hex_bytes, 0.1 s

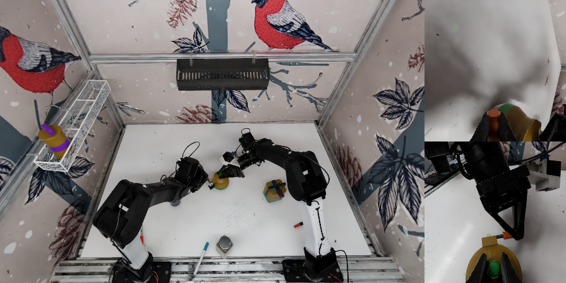R 33 795 471, -86 41 -31, -34 1 94, 14. L -40 830 485, 43 69 59, 61 -70 37, 12. Camera 883, -1 77 64, 100 1 0

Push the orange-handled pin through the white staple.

800800800802809800E9F7C07FF7EF800800800EFF
